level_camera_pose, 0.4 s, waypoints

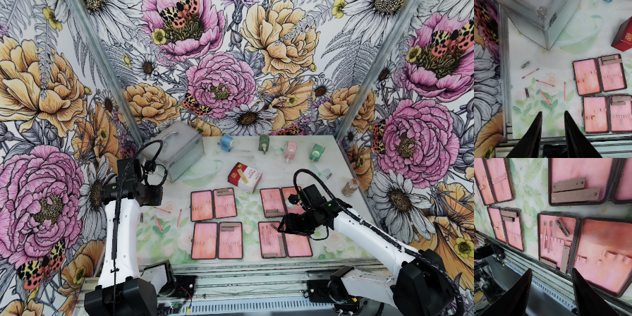R 204 791 308, -48 88 4, 88 47 9, 56. L -284 680 388, 1 88 47, 100 1 -3, 31. Camera 885, 2 76 64, 100 -2 0
R551698327452588504588547509056 L429670347501588547600501497031

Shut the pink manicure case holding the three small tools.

R573700327420557517560579515087 L429670347500588547600501497030
